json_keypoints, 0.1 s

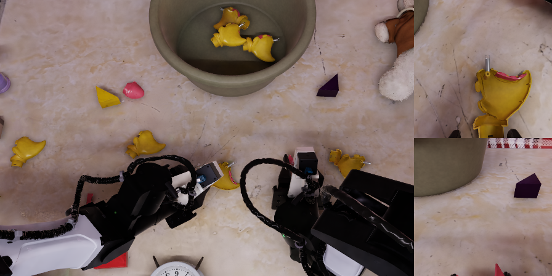R 286 -135 38, 96 0 -27, 0 -100 1, 35. L 243 53 48, 55 -56 -62, -82 -50 -28, 37. Camera -7 -1 850, 39 4 -92, 2 -100 -4
{"right": {"points": [170.9, -135.3, 70.3, 286.4, -107.8, 37.4, 286.5, -163.1, 37.9]}, "left": {"points": [177.1, 119.9, 122.6, 219.7, 38.5, 40.4, 266.3, 66.7, 56.1]}}

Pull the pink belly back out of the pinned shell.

{"right": {"points": [169.9, -136.4, 70.3, 285.5, -110.7, 37.4, 285.4, -163.9, 38.3]}, "left": {"points": [177.0, 120.1, 122.4, 219.6, 38.6, 40.3, 266.1, 66.9, 55.8]}}
